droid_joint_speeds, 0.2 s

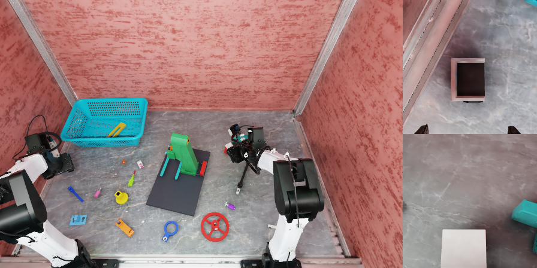R joints 5 106 60 0 -18 -18, 456 -214 63, 61 36 -70, 51 -86 1, 52. L joints 28 97 61 -23 1 0, 360 490 71, 44 22 -87, 45 -89 0, 57. Camera -123 -66 882, 63 -1 -78, 0 -100 1

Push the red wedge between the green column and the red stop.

[0.02, 0.07, 0.02, 0.05, 0.01, 0.01, 0.46, 0.00, 0.00, 0.00, 0.00, 0.00, 0.00, 0.42]
